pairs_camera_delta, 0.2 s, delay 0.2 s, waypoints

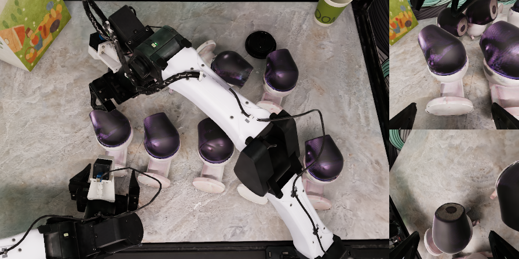R -182 -73 755, -60 31 74, 58 -47 67, 90. L -184 94 754, 2 -67 74, 99 14 9, 94. Camera 828, 2 -37 -93

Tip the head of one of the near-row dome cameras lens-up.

R: position x=-4 y=+6 z=+1 rotation rx=-0.8 ry=-0.6 rz=-1.5 grip=-1 | L: position x=-6 y=-2 z=-2 rotation rx=+1.6 ry=-1.9 rz=-0.3
